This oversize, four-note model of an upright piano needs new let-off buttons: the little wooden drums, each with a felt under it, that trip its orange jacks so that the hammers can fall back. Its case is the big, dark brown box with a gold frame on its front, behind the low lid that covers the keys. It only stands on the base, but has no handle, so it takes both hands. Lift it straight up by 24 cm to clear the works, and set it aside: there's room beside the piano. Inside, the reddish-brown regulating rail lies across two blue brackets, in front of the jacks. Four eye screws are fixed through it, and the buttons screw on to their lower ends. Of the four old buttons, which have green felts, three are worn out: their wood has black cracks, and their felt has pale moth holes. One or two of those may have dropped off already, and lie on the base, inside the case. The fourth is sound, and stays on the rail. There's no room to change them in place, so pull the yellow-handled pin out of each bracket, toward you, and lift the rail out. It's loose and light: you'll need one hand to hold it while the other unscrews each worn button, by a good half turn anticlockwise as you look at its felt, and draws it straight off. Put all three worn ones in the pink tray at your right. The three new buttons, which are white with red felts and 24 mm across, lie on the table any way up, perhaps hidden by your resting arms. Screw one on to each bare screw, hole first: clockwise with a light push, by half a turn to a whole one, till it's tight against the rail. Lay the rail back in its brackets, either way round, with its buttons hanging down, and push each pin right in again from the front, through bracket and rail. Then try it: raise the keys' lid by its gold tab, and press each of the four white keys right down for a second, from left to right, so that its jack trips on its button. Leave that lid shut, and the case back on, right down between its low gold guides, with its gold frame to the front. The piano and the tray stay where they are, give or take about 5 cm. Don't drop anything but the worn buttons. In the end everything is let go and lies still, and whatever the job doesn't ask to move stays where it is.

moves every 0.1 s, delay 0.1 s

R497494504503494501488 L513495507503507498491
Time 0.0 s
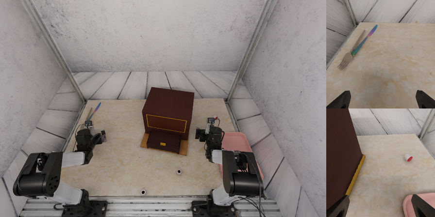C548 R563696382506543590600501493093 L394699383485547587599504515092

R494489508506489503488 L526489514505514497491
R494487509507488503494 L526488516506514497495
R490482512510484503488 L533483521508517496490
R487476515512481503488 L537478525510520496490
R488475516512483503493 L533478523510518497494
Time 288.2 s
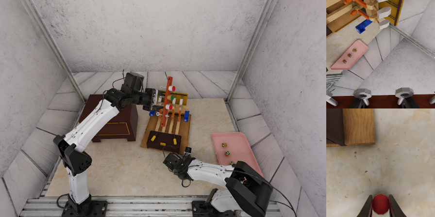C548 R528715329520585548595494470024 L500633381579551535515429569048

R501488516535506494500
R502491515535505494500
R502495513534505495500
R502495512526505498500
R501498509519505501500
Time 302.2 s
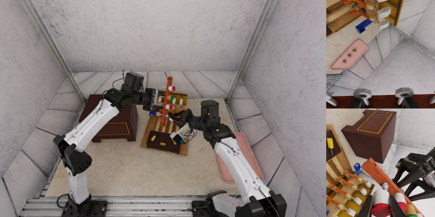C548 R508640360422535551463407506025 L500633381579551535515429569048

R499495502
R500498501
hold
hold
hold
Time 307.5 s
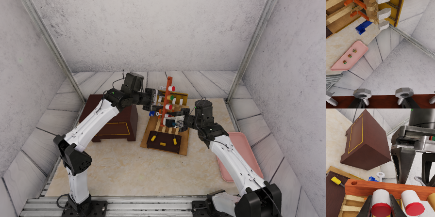C548 R503641364421532553514426565025 L499633381579551535516429569048

R497500500477507514500
R497501501478507514500
R496500500478507514500
R496500500478507514500
R496501500478507514500
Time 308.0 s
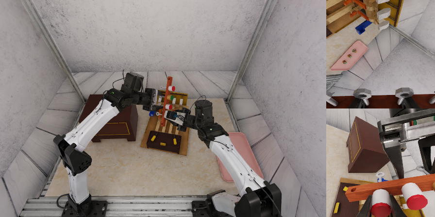C548 R503641364421531553532447579025 L500633381579551535515429569048

R497501500478507513500
R496501500478507513500
R497501501478507514500
R497501501477507514500
R497501501477507514500
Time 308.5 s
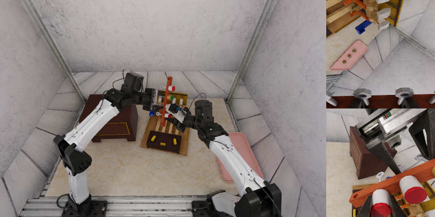C548 R503641364421532553546474585025 L500633381579551535515429569048

R496500500478507514500
R496500500478507514500
R497500500478507513500
R497501501478507513500
R497500501478507513500
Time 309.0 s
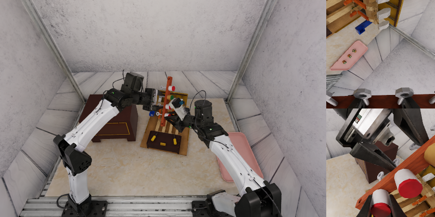C548 R503641364421532553557504582025 L500633381579551535515429569048

R497500501478507513500
R497500501478507514500
R497500501478508514500
R497500501478508514500
R497500501478508513500
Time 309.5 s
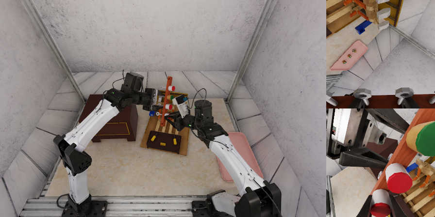C548 R503641364421532553561533572025 L499633381579551535515429569048

R498500501478507513500
R498500501479507513500
R498500501478508513500
R498500502478508513500
R498500502478508513500
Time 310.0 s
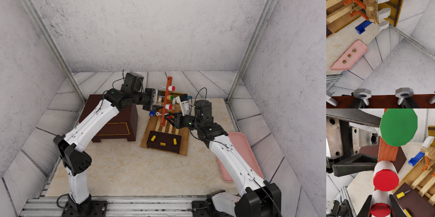C548 R502641364421532552560559554025 L499633381579551535515429569048

R498500502479508513500
R498500502479508513500
R498500502479508513500
R498501502479508513500
R498501502479508513500
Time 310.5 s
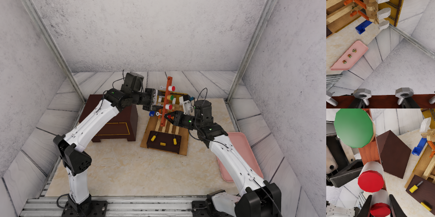C548 R502641364421532552552579531025 L499633381579551535515429569048

R499501502479508513500
R499501502479508512500
R499501502479508512500
R499501502479508512500
R499501503478508513500
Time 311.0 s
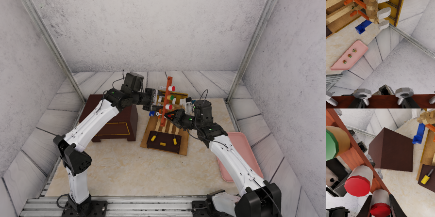C548 R502641364421532552540591505025 L499633381579551535516429569048

R499501503478508513500
R499501503478508513500
R499501503484506509500
R499501503490504505500
R499501503495502502500
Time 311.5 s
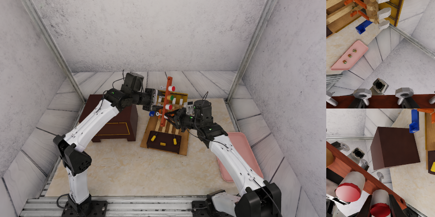C548 R502641364421532552527595483025 L499633381579551535516429569048

R499501503497501501500
R499501503
R499501503
R499501503
R500500502
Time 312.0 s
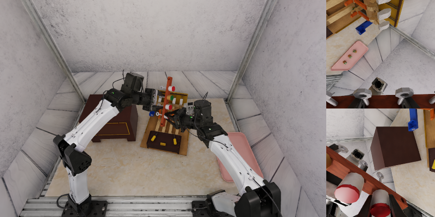C548 R502642364421532552525595480025 L499634381578551535516429569048

hold
L501499499
hold
L501499499
hold
R501500501496502503500
R501500501490504507500
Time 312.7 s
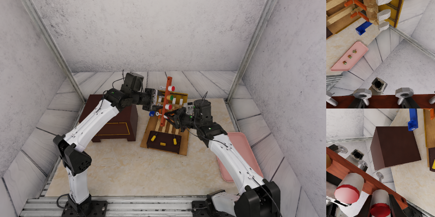C548 R502642364421532551525595479025 L499634381578551535516429569048

R501500501485505510500
R501500501483506513500
R501500501481507514500
R501500501480507515500
R502500501479508515500
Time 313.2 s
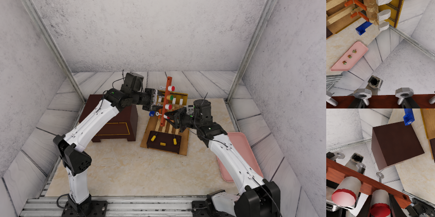C548 R501642364420532551513592462025 L499634381578551535515429569048

R502501501478508516500
R502501501477508516500
R502501501477509516500
R502501501477508516500
R503501501477508516500
